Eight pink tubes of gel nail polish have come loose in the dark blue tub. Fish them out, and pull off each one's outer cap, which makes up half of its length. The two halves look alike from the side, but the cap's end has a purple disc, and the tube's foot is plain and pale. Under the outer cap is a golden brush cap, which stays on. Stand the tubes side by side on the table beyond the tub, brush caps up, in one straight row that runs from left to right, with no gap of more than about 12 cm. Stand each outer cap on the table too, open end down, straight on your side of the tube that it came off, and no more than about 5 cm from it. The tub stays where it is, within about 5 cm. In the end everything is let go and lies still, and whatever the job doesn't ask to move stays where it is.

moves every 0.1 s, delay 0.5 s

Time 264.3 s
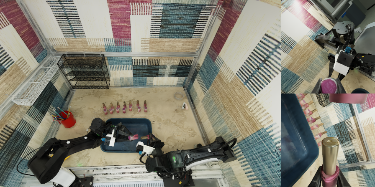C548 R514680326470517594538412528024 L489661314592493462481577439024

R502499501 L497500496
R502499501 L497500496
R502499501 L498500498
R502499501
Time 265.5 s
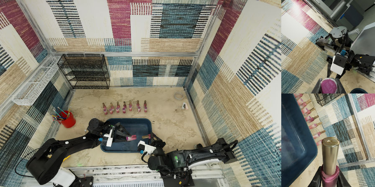C548 R516680327471516594539412527024 L487660313591493460480578440024

R502501508496499500490 L494503507495494501490
R504501515491498501490 L488506513491488502490
R505502522487496502490 L483508519487483503490
R500501522484491503490 L482507522485480503490
R494502523483489503490 L483508524484479503490
R489500523482487504490 L483510525483478503490
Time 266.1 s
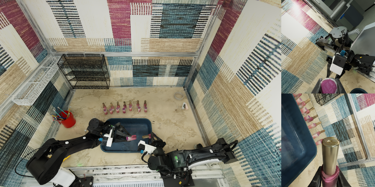C548 R516680328473516595539412526024 L486661313592493461480577440024

R485494524483487509490 L482511526482478504490
R483491526484486512490 L482512527482478504490
R481491526485483513490 L481513527482478504490
R480488526488480514490 L481515527481478504490
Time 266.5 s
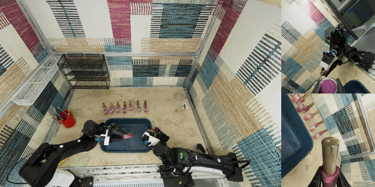C548 R525683338482529594544417534024 L480663318597493478489569428024

R478483527491477516490 L480516527481478504490
R477480529493474517490 L480516527481478504490
R476480534495472519490 L480516526481478504490
R476479538496471520490 L480517524482479504490
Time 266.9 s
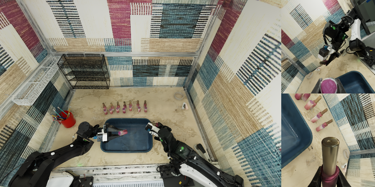C548 R531686348485548587550428548024 L473665324600494501504557418024

R474477528501473517490 L485515519485484503490
R474475529503473518490 L485515518486485503490
R476474532504474519490 L485515518485484503490
R480478531503477516490 L486512516488486503490
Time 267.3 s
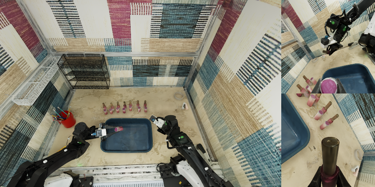C548 R534689359474560575554444563024 L467668331597500523521544413024

R482482533503478517490 L485510516488485503490
R481482533503478519490 L483511519488484503490
R483482530504480518490 L485507517490486503490
R485485532504482519490 L484505518490485503490
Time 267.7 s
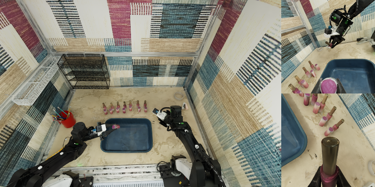C548 R533690370454562563551461576024 L462672337592507538534532412024

R483486532504481521490 L483502520490484503490
R483485529504483519490 L485498519492486502490
R484489530504484521490 L484498520492485502490
R483490530503484523490 L483500520491484502490
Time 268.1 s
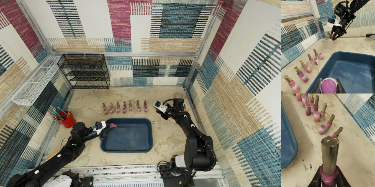C548 R533692382439559553548473584024 L457677341585517550547522414024

R485488526504486521490 L485498518493486502490
R485495526502487523490 L484497519492485502490
R484497525501488525490 L482498520491484503490
R485496523502489523490 L485497518493486502490
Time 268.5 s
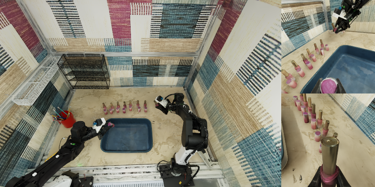C548 R531695392427551546543483589024 L452680345576526559558515420024

R483505516501486520490 L484500519492485502490
R480508510502483518490 L483504519490485503490
R479508508504482517490 L484503519491486503490
R479516501503481515490 L482503521490484503490
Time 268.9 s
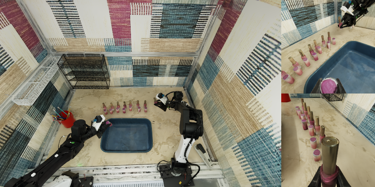C548 R529699402416538539539492592024 L448682348566534567568509428024

R477520494503480513490 L481504522489482503490
R480511493504482511490 L484503519491486503490
R483512489503486509490 L484503518491486503490
R486510488502489509490 L485503516491486502490
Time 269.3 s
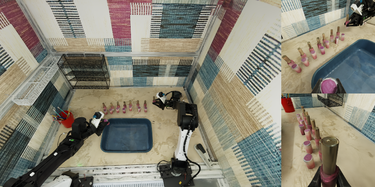C548 R527707409410528533534500594024 L443683352555543572578504437024

R488507489502491509490 L487502515493488502490
R489507491502492508490 L492499511496492501490
R490505492503493508490 L496497508499496501490
R490500494503493508490 L498495507
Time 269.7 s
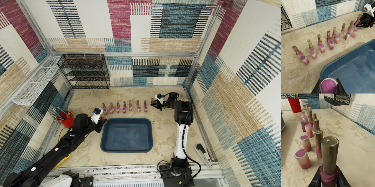C548 R524716410405524522523502597024 L438686357543552574586501449024

R491500494502494507490 L500493508
R491500494502494506490 L501493508
R492500493501495505540 L501492508
R492500493501495505540 L501493507
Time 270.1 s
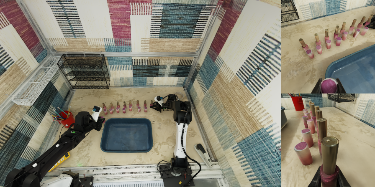C548 R523721409404522520521502598024 L435688358535558573591499458024

R492500493500495505534 L501495505
R492498494500496505505 L500498503
R495495496500497505500 L500499502
R497495497500498503500 L500498502
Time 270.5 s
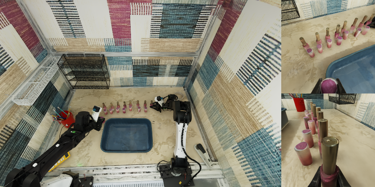C548 R523721409404520519519501598031 L435687359535558573591499458024

R500497499 L500498501
L500498501
R504498502 L501498501
R506498504
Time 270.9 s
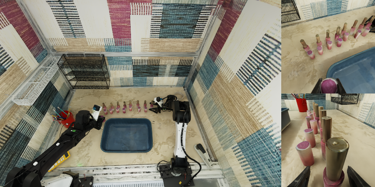C548 R521721408403518516516501599066 L435687360535558574591499458024

R508498505
R509498504
R510499503
R512499504
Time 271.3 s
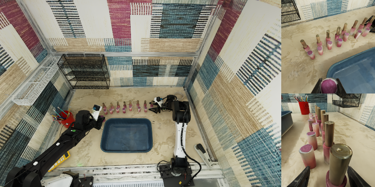C548 R521720408402516514515502599066 L435686360535558574591499458024

R511500502
R508501500
R505502498
R504502499
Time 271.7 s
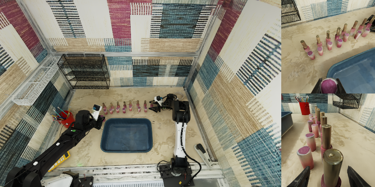C548 R521719409402516513514500599066 L435686360535557574591499458024

R504502500
R504502500
R504502500
R504501501
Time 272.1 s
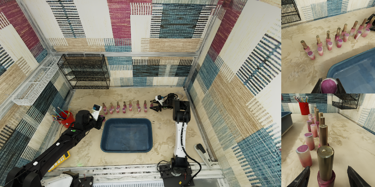C548 R523718410402516514514500599066 L435686360535557574591499458024

R503501500
hold
hold
hold
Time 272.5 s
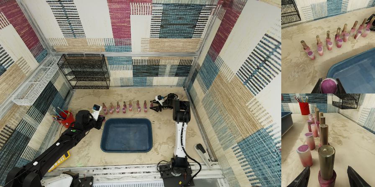C548 R523719410402516514514501599066 L435686360535557574591499458024

hold
R505493499 L512500505
R511486497 L524500509
R515479496 L537500514502500499490
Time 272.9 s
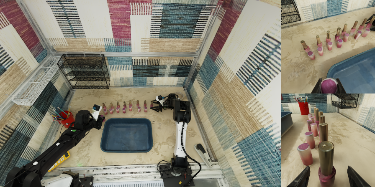C548 R524719410402516514515501599066 L435686360535557574591499458024

R516476493 L541501515504499497490
R515475490499500500500 L540500517507497495490
R508483489 L525497514506496495490
R506475489 L526494515506496495490
R506466489499500499500 L530491517506496495490
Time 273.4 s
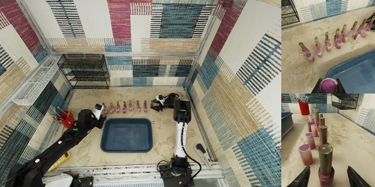C548 R526715411402516515515499599066 L442686362536558574590501456024

R509454490 L540492519506497495490
R508459491 L530497513504497496490
R508451488504502496500 L527498513502496497490
R506447484506503494500 L529498514502496498490
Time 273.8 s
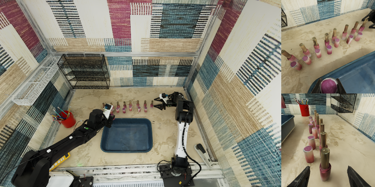C548 R531710409403517515515499599066 L452688366536554576590501456024

R506443480507504492500 L539498517501497498490
R506456487506503494500 L529501510
R507469484507504492478 L527503510499497499490
R508480478506506490478 L528504511499497499490
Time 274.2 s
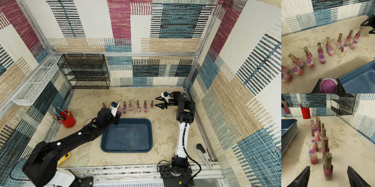C548 R533703408403517516516500599066 L463687370537550578590501457024

R509481472507507488488 L538504514
R507478482508506490500 L528509507
R508477485511506489500 L526511506497498501490
R508485481510507488500 L527511508497497501490
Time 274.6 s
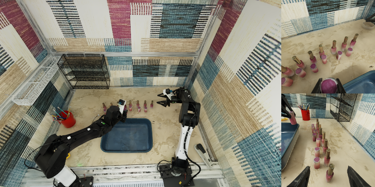C548 R535688403404520520519490598056 L474685375537548580590501457024

R509489474509508487500 L537510512498498501490
R507488482508507490500 L528512506497498501490
R508487484510507489500 L527514505497498501490
R508491482510507489500 L528514507497498501490
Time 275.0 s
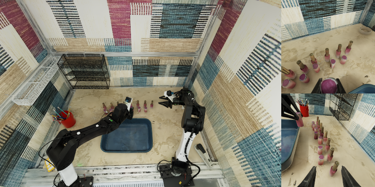C548 R537683396407526527523482596045 L485684379538546580590500457024

R509493475510508487500 L536512512498498501490
R507491482509507490500 L527514506497498502490
R507490483510507489500 L527516505497498502490
R508493481510507489500 L528516507497498502490
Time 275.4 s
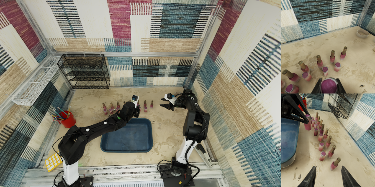C548 R539681389412532534526474593044 L496684383538544581591500458024

R509495476510509488500 L537515511497498501490
R508494483508507490500 L527518505496499502490
R507493487508506491500 L524528505496499503490
R507496490507505492500 L522536508496499504490
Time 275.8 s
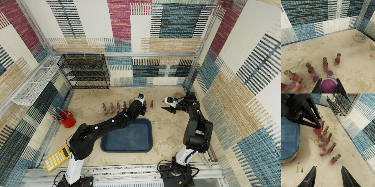C548 R540679382417537541528464589044 L507684387538543582591499458024

R507499487506506492500 L527539514497498503490
R505497490506504494500 L523550513494499505490
R503497495505503495500 L516556510491499506490
R502498498504502496500 L509553507490499507490
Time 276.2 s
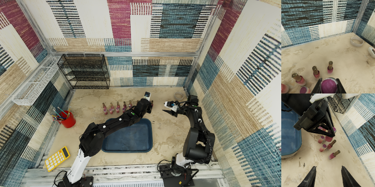C548 R542677376423541548529455585044 L518684391539541583591498458024

R502500498503502497500 L505554506489499507490
R502500498503502497500 L502557506488499507490
R501499498503502497500 L499557504489499506490
R501498499503502497500 L497558500490500506490
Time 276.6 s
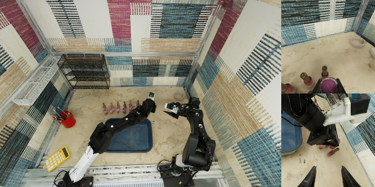C548 R543677373426542552530452582044 L526693398538541583591499459024

R501497500 L495553498491500505490
L495542498494500503490
L495531499495499502490
L496524499496499501490
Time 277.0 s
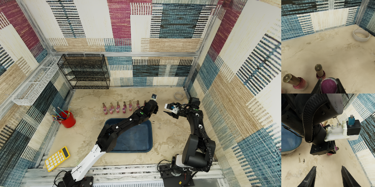C548 R543677373427543553530451582044 L530703401536547581591500459024

L497521498497499501514
L497521498497500501514
L496522498496500501512
L496522498496500502500
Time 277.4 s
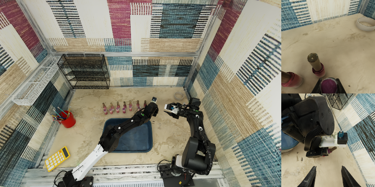C548 R544676373429543555530448580044 L529712400535552578591502459024

L496518498497499502500
L497514499497499501500
L497498496
L496480494
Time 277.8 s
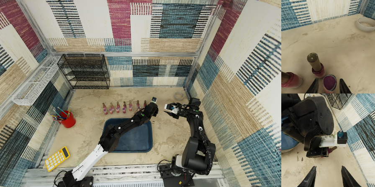C548 R544677373429543555530448580044 L529713400535551578591501459036

L495463492
L495447490
L495428490
L497427494504501497500
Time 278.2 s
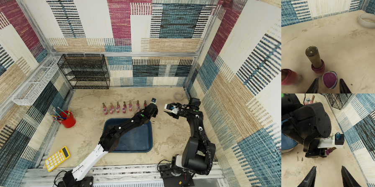C548 R544677373429543555530448580044 L528716400534553577591501459036

L499434496504501497500
L492438493504501497514
L483439489503501498514
L477435486502502498508
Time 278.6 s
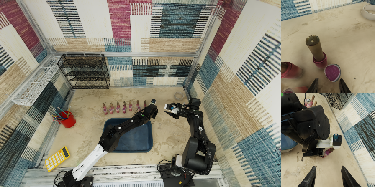C548 R544677373429543555530448580044 L526716398531558575591503460036

L473431487505502496500
L466436489506502495500
L467450491505502496500
L467458493506503496500
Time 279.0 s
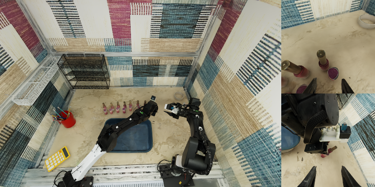C548 R544677373429543555530448580044 L524708396531559574591503459049

L468462493506504496500
L463464489506504496500
L476459493507504495500
L476455494508504494500
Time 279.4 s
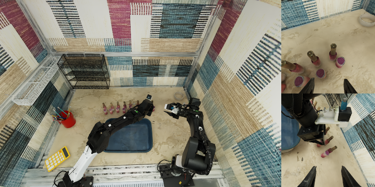C548 R544677373429543555530448580044 L512699391531561573591502459050

L475456493508504495500
L465462488507505496500
L474463492507504496500
L472463494507504496500
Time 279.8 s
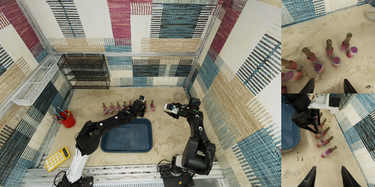C548 R544677373429543555530448580044 L499699388531563571591502458050

L472463493507504496500
L465467487506505497500
L474467490507504497500
L473466492508504497500
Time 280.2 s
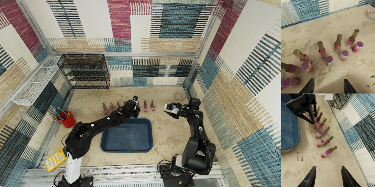C548 R544677373429543555531448580044 L488697385533562571590501457050

L472468491508505497500
L465471487506506497500
L473470491507505497500
L474468492508505497500
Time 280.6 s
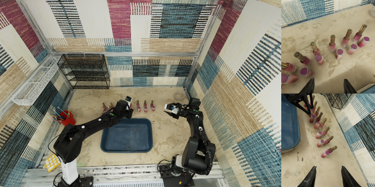C548 R544677373429543555531449580044 L477695383534562571590500457050

L473471489508506498500
L467474485506506498500
L473473490507505498500
L474473490507505498500
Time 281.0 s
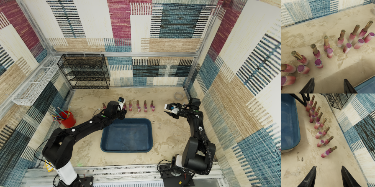C548 R544677373429543555531449580044 L465694380535561571590499456050

L473477487507506499500
L467479484506507499500
L474477488506506499500
L475476488507506499500
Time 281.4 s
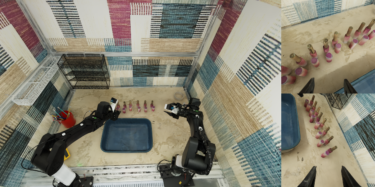C548 R544677373429543555531449580044 L453691378537560571589499455050

L475480485506507499500
L468483481505507499500
L474483485505506500500
L477482484505507500500
